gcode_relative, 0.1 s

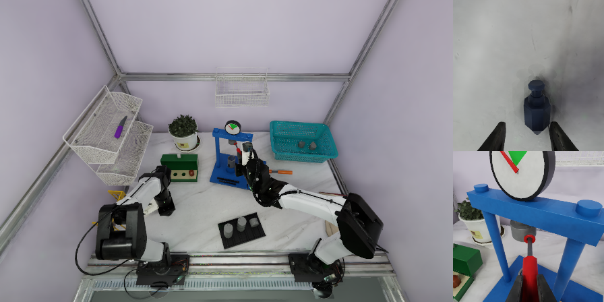R 374 -10 242, 94 28 -20, 29 -96 -1, 14. L 213 321 39, -5 5 -100, 89 46 -2, 41. Camera -117 57 869, 63 -1 -77, -1 -100 0

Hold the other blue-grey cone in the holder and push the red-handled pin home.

T1 G91 G1 X0.0 Y0.0 Z0.0 A0.0 B0.0 C0.0 S0.0
T2 G91 G1 X-0.1 Y0.2 Z-2.5 A0.0 B-0.2 C0.0 S42.0
